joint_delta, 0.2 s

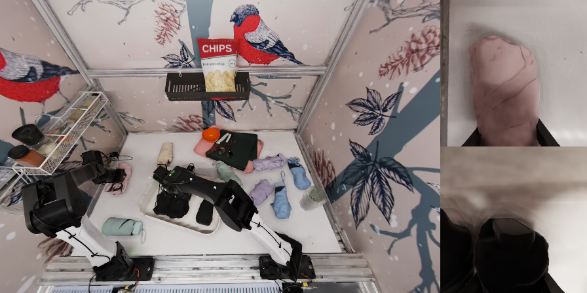R joints 60 141 123 -63 14 76, 301 114 30, 28 0 -96, -32 -94 -9, 43. L joints 27 107 65 -22 12 24, 390 464 32, 44 2 -90, 1 -100 -2, 42. Camera -53 -56 797, 64 0 -77, -1 -100 -1

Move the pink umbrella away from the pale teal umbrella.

R502494490522489494496 L501510503529524500497
